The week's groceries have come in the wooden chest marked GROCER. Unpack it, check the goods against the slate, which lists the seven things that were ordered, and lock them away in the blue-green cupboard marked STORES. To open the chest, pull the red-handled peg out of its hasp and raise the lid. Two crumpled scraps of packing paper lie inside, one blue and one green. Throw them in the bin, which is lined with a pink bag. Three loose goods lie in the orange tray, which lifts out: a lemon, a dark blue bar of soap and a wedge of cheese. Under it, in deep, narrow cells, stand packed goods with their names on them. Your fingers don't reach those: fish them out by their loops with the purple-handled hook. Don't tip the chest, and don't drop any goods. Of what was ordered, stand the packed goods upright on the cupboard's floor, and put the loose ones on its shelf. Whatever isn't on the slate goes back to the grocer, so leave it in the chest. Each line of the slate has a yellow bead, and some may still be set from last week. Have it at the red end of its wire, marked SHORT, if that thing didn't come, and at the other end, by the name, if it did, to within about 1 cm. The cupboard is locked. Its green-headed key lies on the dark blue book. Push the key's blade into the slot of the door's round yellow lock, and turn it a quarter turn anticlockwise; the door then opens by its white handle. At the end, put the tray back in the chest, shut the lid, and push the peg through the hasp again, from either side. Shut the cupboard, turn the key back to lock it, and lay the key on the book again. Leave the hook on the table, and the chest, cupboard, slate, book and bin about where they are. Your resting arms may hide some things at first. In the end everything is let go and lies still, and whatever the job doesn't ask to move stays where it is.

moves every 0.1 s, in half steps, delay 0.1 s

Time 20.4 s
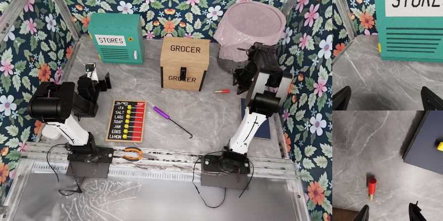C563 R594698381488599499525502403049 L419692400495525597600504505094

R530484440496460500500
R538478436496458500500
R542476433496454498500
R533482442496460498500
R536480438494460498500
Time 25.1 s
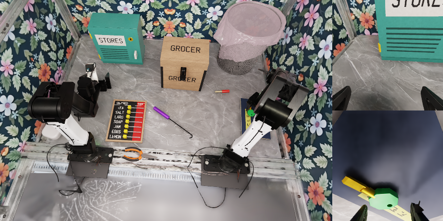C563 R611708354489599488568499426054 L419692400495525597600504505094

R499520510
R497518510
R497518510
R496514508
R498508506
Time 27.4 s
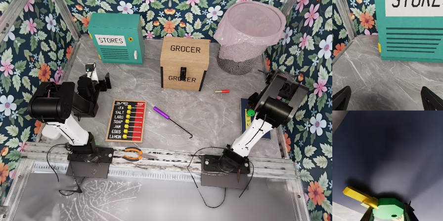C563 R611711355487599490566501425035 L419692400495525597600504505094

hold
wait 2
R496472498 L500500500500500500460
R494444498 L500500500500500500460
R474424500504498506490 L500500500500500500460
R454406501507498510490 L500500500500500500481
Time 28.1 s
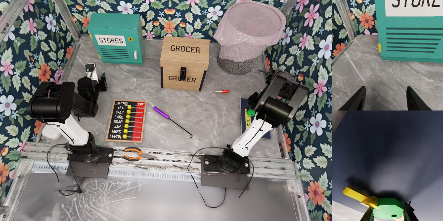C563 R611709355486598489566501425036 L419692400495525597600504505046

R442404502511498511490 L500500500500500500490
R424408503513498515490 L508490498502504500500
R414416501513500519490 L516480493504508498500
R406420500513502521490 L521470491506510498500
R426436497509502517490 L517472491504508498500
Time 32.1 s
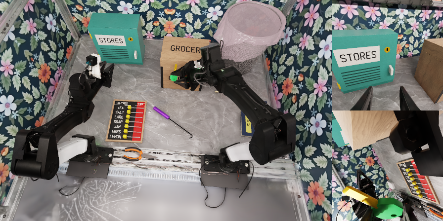C563 R510658372420550533535583457035 L443659388536504593593499464036

R436436532530500526490 L524456493508510496500
R438428538532502528490 L523452491508510496500
R434420542534504532490 L525452490508512496500
R417418545536502536490 L529446488510514495500
R411418546538500538490 L529444488510514495500
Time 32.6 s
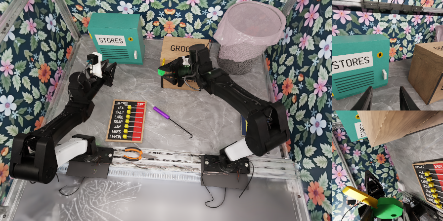C563 R496656377414538536525590465035 L448654387542501591591499458036

R413410547540502540490 L529444486510514495500
R421404549540502540490 L527446486510514495500
R445410543534504534490 L521456489508512496500
R454412541532506530490 L519460491506510498500
R460410527530504528490 L519462491506510498500
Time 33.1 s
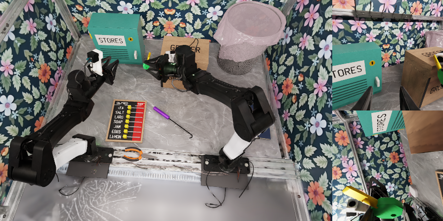C563 R483654384410521539512596476035 L451649385548497588588499452036

R457408523530502528490 L519460491508510498500
R461408518528500526490 L515462491508508496500
R469408516526500526490 L513464491506506496500
R473408514526502524490 L514462493508506496500
R475408512526502524490 L512462493508506498500
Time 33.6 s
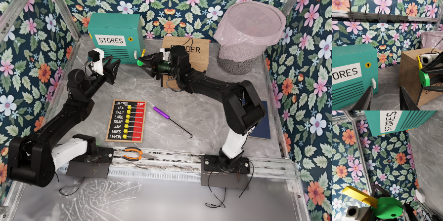C563 R476653387409514539506598480035 L453647384551496586586499449036

R477408509525502522490 L510464493508506498500
R477408509525500522490 L510464493506506498500
R479408509525500522490 L510464493506506498500
R484410507523502521490 L510466493506504498500
R488412503523502519490 L508470494506504498500
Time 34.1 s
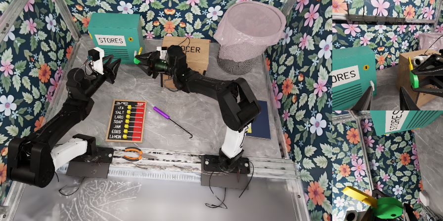C563 R473652389408509539502598483035 L454645384552495585585499448036

R492414500521502517490 L506474496506502498500
R494414500521502517490 L504474496506502498500
R494416500521502517490 L504474496506502498500
R494416500521500517490 L504476496
R496424500519500515490 L504482498
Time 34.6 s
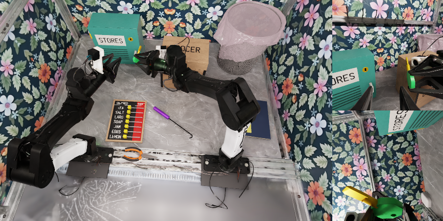C563 R472648389408505540499599486035 L455642383553493585585500447036

R500446498513500511490 L502494498
R502470496506500506490
R502484496
R502488496
R504490496
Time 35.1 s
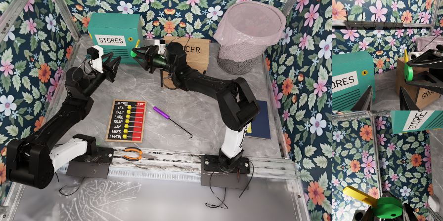C563 R471643389408499540495600492035 L455641383553492584585500447036

R504490496
R504492498
hold
R500504500
R500506502
R500506502
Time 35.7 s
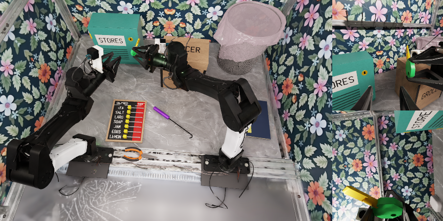C563 R472641389408498540494600492035 L455641383553492584585500447036

R500506502
R500506502
R500506500
R500506500
R500504500
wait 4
L526502494498500500494
L553504489498502498494
L570502492
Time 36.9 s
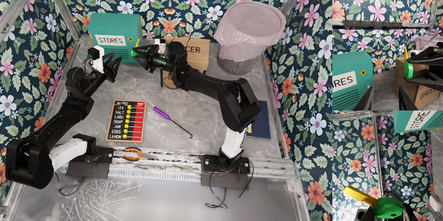C563 R472641389408498540495600492035 L460642381556493582582499443030

L558500502
L529498516502488500500
L516484527506486500500
L510470533510488497500
L516466535512492497500
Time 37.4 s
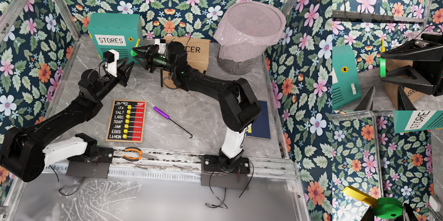C563 R472641389408498540495600492035 L469645382557497582582497443030

L514468531512494497500
L512468527512494497500
L507468520512494497500
L509468517512496497500
R496502494 L509468519510496497500
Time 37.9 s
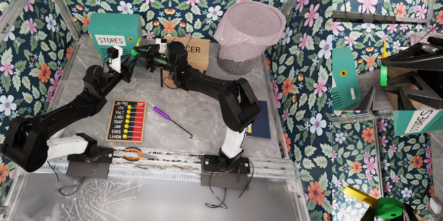C563 R473641390409498542495600492035 L471645385556497583583497444030

R494502492 L511468521510496497500
R491502491 L513466523510496497500
R489502487500494500490 L511468519510496497500
R487502483500492500490 L509468515512498497500
R485502479500490500490 L505468512512498497500
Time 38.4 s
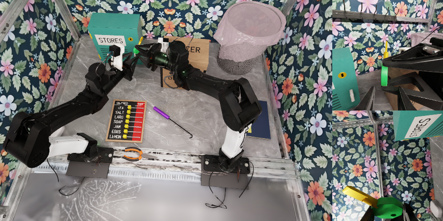C563 R474641392411498545494600492035 L473645387555497583583497445030

R485502479500490500490 L505468512512498497500
R485502479500490500490 L505468512512498497500
R485502479500490500490 L505468512512498497500
R485502479500490500490 L505470510512498497500
R483502477500490500490 L504470508510498497500
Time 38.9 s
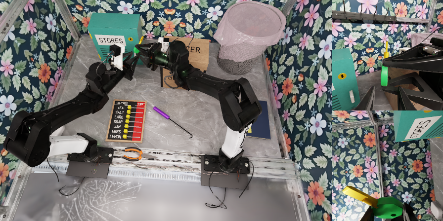C563 R475641393411498545494600493035 L473645388555497583583498445030

R483504477500490500490 L504472508510498497500
R483504477500490498490 L502472508510498497500
R483504477500490498490 L502472508510498497500
R483504477500490498490 L504472508510498497500
R483504477500490498490 L504472508508498498500
R483504477500490498490 L502472508508498498500
R483504477500490498490 L504472508508498498500
R483506477498490498490 L504474508508498498500
R485504479498490498490 L504474508508498498500
R483506477498490498490 L504476508508498498500
R483504477500490498490 L504476508508498498500
R483504477498490498490 L504476508508498498500
R483504477498490498490 L504476508508498498500
R483504477498490498490 L504476508508498498500
R483504477498490498490 L504476508508498498500
R483504477498490498490 L504476508508498498500
R483504477498490498490 L504476508508498498500
R483506477498490498490 L504476508508498498470
R485506477498490498490 L504476508508498498470
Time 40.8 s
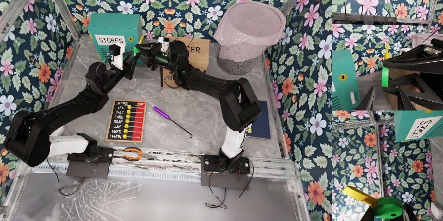C563 R474641392410498545494600493035 L473643388555495583583498445012

R487504483500492500490 L504482506506498500488
R489504485500492500490 L508484504506502500493
R489504485500492498490 L506484504506502500493
R489504485498492498490 L506484504506502500493
R489506485498492498490 L506484504
R489504485498492498490 L506484504
R489504485498492498490 L506484504
R489504485498492498490 L506484504
R489504485498492498490 L506484504
R489506485498492498490 L506484504
R489506485498492498490 L506484504
R489504485498492498490 L506484504
R489504485498492498490 L506484504
R489506485498492498490 L506484504
R489506485498492498490 L506484504
R489506485498492498490 L506484504
R489506485498492498490 L506484504
R491504491498496498490 L506482504506500498514
R494504496498500498490 L506480504508502498512
R498504502498504500490 L506478502508502498510
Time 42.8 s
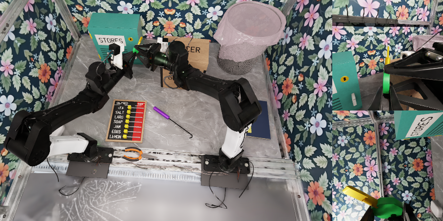C563 R471642389408499540495600492035 L472641389553493584585498447019

R518500531500518500490 L506488498
R524500539500520502490 L506494498
R524500539500520502490 L506494498
R524500539500520502490 L506494498
R524500539500520500490 L506494498
R524500539500520500490 L506494498
R524500539500520500490 L506494498
R524500535500518500490 L506494498
R520500527500512500490 L506498496
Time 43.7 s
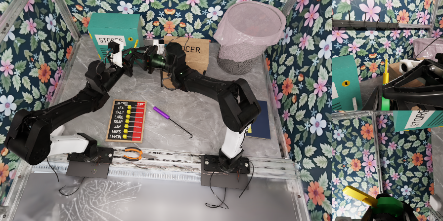C563 R471641388408498540495600492035 L473640390553492585585499447019

R515502519500508500490 L506502496
R509502509 L502504498
R504502502500498500490 L498506500
R504504498500494500490 L498506500
R506504500 L496506500
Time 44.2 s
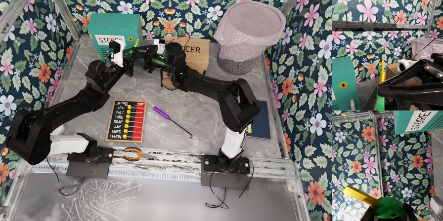C563 R471641389409498542494600492035 L474640389555491583584499445019

R506504502 L496506500
R504504500 L496506500
R504504500 L496506500
R504504500 L496506500
R506504502 L496508500
R502506500 L496508500
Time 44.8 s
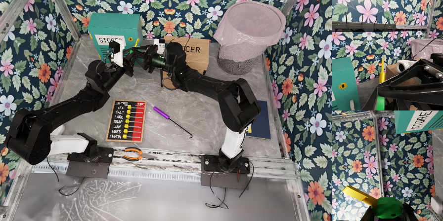C563 R471641389409498541494600493035 L474639389555491583583499445019

R502506500 L496508500
R502506500 L496508500
R502506502 L496508500
R500506502 L496508500
R502506504 L498508500
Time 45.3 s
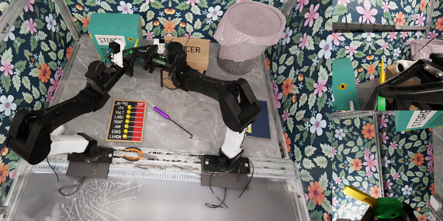C563 R471641388408498539494600493035 L474640389555490583583499444019

R502506504 L498508502
R502506504 L498506502
R500506504 L498504500
R500506502 L498504500
R500506502 L500504500
R500506502
R500504502
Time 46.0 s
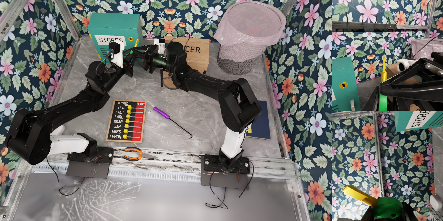C563 R471641388408498539494600492035 L473640389555490583584499445019

hold
hold
hold
hold
hold
L500500500498500500481
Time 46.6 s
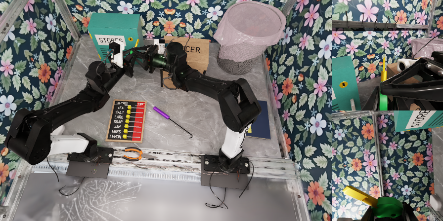C563 R471641388408498539494600492035 L473641389554491583584499445019

L500500500500500500481
L504498498500502500493
L504498498500502500493
L504498498500502500493
L504498498
L504498498
L504498498
L502498498
L502498498
L502498498
L502498498
L502498498
L502498498
L502498498
L502498498
L502498498
L504498498
R500500500500500500522 L504498498
R500500500500500500522 L502498500
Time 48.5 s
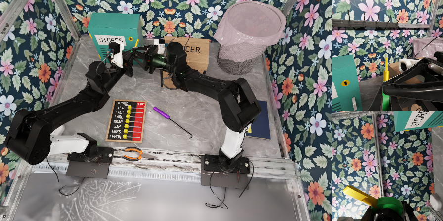C563 R471641388408498539494600492041 L473641389554492584584499446007

R500500500500500500515 L500496500
L492492506
L490490507504494498493
L490490507504494498493
L490490507504494498493
L492490504504496498493
L494490504
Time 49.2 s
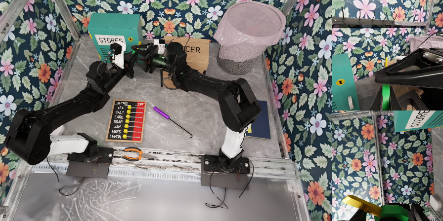C563 R471641388408498539494600492056 L474642388556494583583499444007

L496490502
R525500488 L496494502
R549500479 L498496502
R572498470502502498500
R582478465506502498500 L498494502
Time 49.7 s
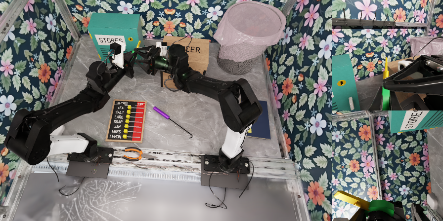C563 R477645388409500541496599490056 L474641388555493583583499444008

R573474480511508489500 L498494502
R558470492519514481500
R542476505520518473500 L491518517488490505493
R537488516520524467500 L484536529476482507493
R536490528520528465500 L478554541465476512493
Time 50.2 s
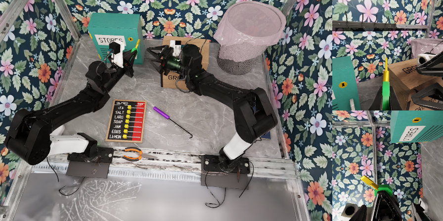C563 R488643388413507549507600498056 L473639390552492585585499447008

R538480534522530465500 L475576548455472515493
R540470536524530464500 L473592550449470517493
R542464535526530466500 L471602548445470517493
R542464533526532466500 L469602544445468517493
R542464533526532464500 L467600542445468517493
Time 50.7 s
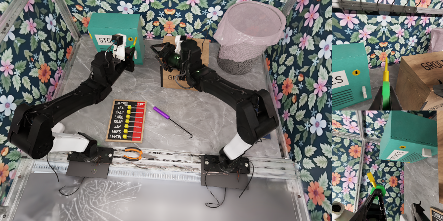C563 R493645396426519564529595507056 L469647399537514592593496463008

R542464533526532464500 L464600538447468517493
R542460533528532464500 L462598536447468517493
R533466522520524475500 L462600534447468517493
R521474509513514485500 L462598530447468517493
R508476500508506494500 L469582516457476513493
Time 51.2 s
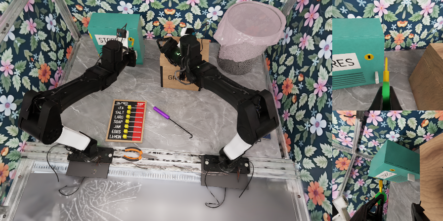C563 R501643402442523578549587511056 L465658409518539590598497481008

R502474494 L471574512463480512493
R500472494 L473566512467482510493
R498472492 L477558517471484510493
R498472492 L481554513474486508493
R498474492 L484550507478490507493
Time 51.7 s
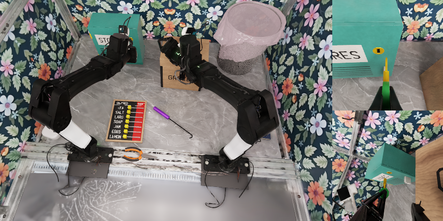C563 R501643403443523579551585511056 L462663414509551586600499491008

R498478492 L486542505482492507493
R500484494 L488538507484494505493
R500490496 L491534509486494505493
L491534511486496505493
L493534508486496505493
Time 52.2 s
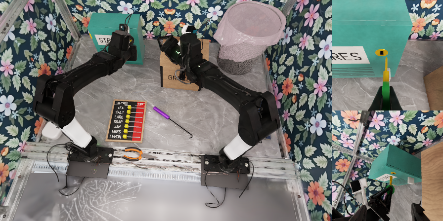C563 R501640402443521579550586513056 L461665418506553584600499493008

L492534502486496505493
L494534496486498505493
L496534492486498505493
L494534492486498505493
L496534492486498505493
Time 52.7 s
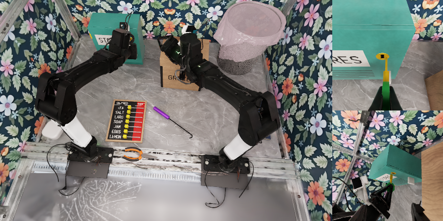C563 R501640402443521579550586513056 L461665419506554584600500494008

L495534490488498503493
L494530492488498503493
L496520492492498502493
L496514494
L498508498
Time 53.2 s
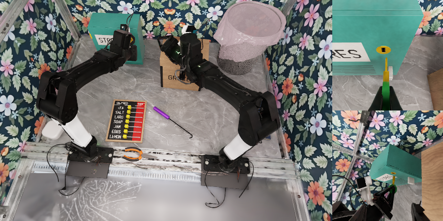C563 R501640402443521579550586513056 L460669418504558581600501494008

L500502500
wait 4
L498500506
L495498510
L495498512
L493492516
L497486518
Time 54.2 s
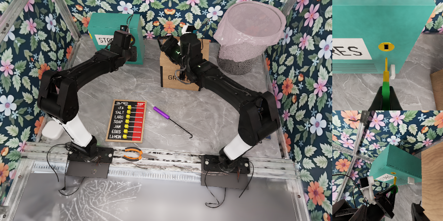C563 R501640402443521579550586513056 L459670419502559580600502496008

L501486514
L502488508
L504492504
L504492504
L504492504
L506492504
L506492504
L506492502
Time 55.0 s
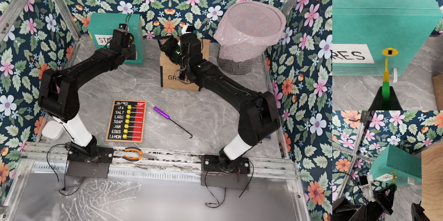C563 R501640402443521579550586513056 L459669421502559581600501496008

L504496502
hold
hold
hold
hold
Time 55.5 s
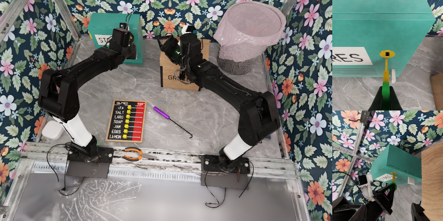C563 R501640402443521579550586513056 L459669421504559581600501495008

L500496504504500498493
L502492508506500498493
L505488510508500496493
L507484512510500495493
L505486510508500496493
L504490508506500498493
L502494506
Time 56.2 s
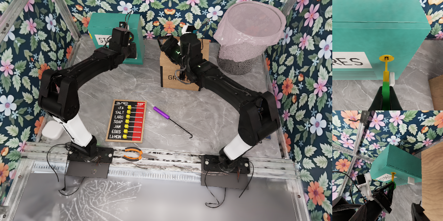C563 R501640402443521579550586513056 L460667422505556583600500495008

L502494506
L502494508
L503494510506498498493
L503496510506498498493
L503498512506498498493
L501498510506498498493
L502496506
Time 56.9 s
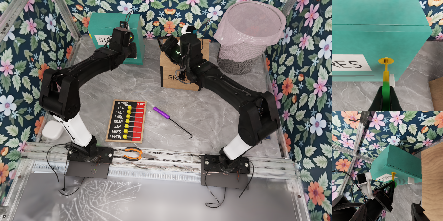C563 R501640402443521579550586513056 L460668423505555583600499495008

L502496502
L502496502
L502496502
L502496502
L502496502
L500496502
L500496502
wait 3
L500496500
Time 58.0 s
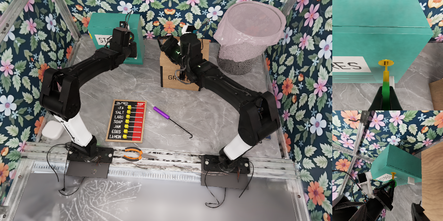C563 R501640402443521579550586513056 L460668424504554584600499495008

hold
L498496500
L498496500
R513506491495500490493 L498494504496500500493
R525512482491500483493 L498490506490502503493
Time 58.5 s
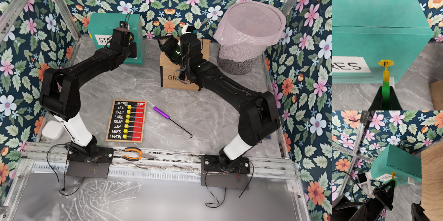C563 R501640402443522579550586512053 L460668424505554584600499495008

R537516476488502475495 L499490510490502503493
R546508471490502469500 L501492514492502500493
R550506471492502466500 L501494510
R550506473492502464500 L501494510
R549504475492502464500 L500496506
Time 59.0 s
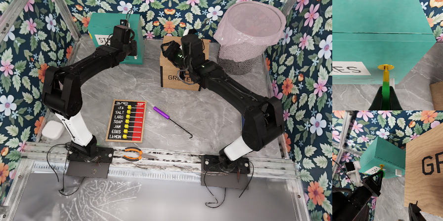C563 R505645395446537576562578506049 L460667426504556583600500496008

R551504477492504464500 L500496504
R551506477492504464500 L502498502495504484493
R551508477492504462500 L502498502494504470493
R549508475492504462500 L504498502495504458493
R549508475492504462500 L506498498495504450493
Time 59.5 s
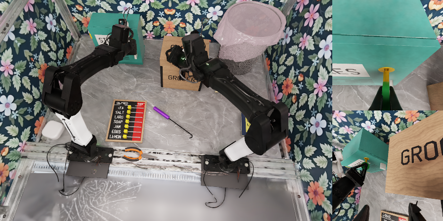C563 R512648391455552572576565500049 L460667427509556582599491495008

R546510473492504462500 L506498496495504446493
R544510473492504462500 L506498496495506444493
R538510472492502462500 L506498496495506444493
R534510470492502462500 L506496496495506444493
R532512470490502463500 L506496496495504444493
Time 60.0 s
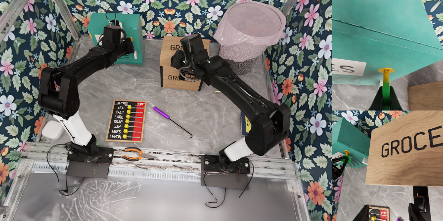C563 R517652386467565569587549496049 L460667427526552582592460495008

R530516472490502463500 L508496496495504444493
R530522474490502461500 L508496496497504444493
R528528474487502459500 L508496496497506444493
R526534474485504457500 L506494496497506444493
R527536476485504457500 L506494496495506444493
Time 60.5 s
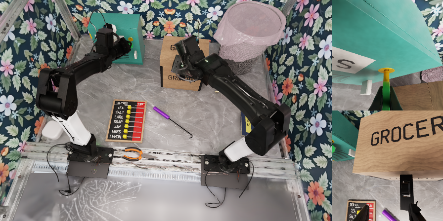C563 R519654380480573565595532494049 L461667427541541581574433496008

R529536476485504457500 L508494498495506444493
R531534476487504457500 L508494498497506444493
R531534482488504461500 L508492500497506444493
R529534488490504465500 L506492498497506444493
R530538496490504469500 L506492500497508444493
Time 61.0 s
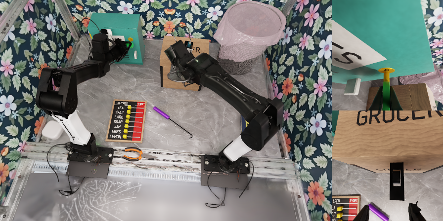C563 R521660376494580560599513492049 L461667427552527581549413498008

R526538502492502470500 L506492498497508444493
R522536507495502476500 L506492498497508444493
R521538511495502480500 L506490498497508444493
R520530507495500482500 L506492498498508460493
R519532511495500484500 L506490498500506464493
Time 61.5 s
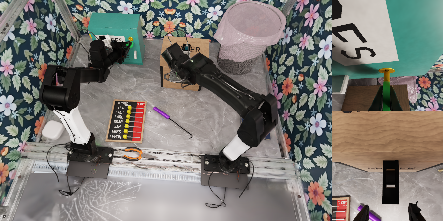C563 R522664377500582558599506492049 L461666427559510580518402499008

R519532513497502486500 L506492498500506466493
R519534515497502486500 L506492498500506466493
R519534515497502488500 L506490498500506466493
R519532517497502488500 L506490498500506466493
R521532517497504488500 L506490498500506466493
